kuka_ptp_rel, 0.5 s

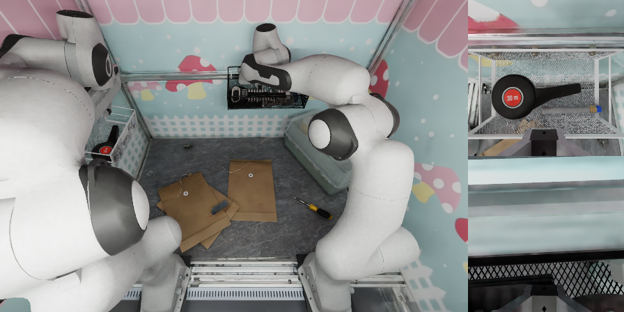R joints 10 30 10 -75 -13 115 72, 716 -89 372, 23 -4 -97, -7 -100 3, 0. L joints 30 -26 -11 -124 9 103 -26, 404 467 477, -1 24 -97, 100 -2 -2, 0. Camera -127 37 887, 63 0 -78, 0 -100 -1

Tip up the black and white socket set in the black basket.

R: PTP_REL {A1 -0.33, A2 0.12, A3 0.51, A4 0.79, A5 1.44, A6 -3.52, A7 0.67}
